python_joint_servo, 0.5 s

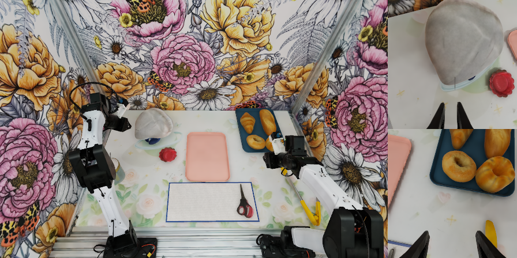R joints -2 74 47 -25 -7 -10, 338 -296 126, 62 10 -78, 17 -98 1, 59. L joints 17 122 117 -62 26 33, 492 381 172, 45 -32 -83, -40 -91 13, 16. Camera -131 53 886, 65 0 -76, 0 -100 -1
right.servo_j([-0.037, 1.290, 0.827, -0.444, -0.127, -0.167])
right.gripper.move(0.059)
left.servo_j([0.305, 2.133, 2.037, -1.086, 0.452, 0.580])
left.gripper.move(0.016)

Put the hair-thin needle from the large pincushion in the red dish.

right.servo_j([-0.041, 1.254, 0.829, -0.435, -0.138, -0.156])
right.gripper.move(0.060)
left.servo_j([0.309, 2.147, 2.051, -1.130, 0.478, 0.593])
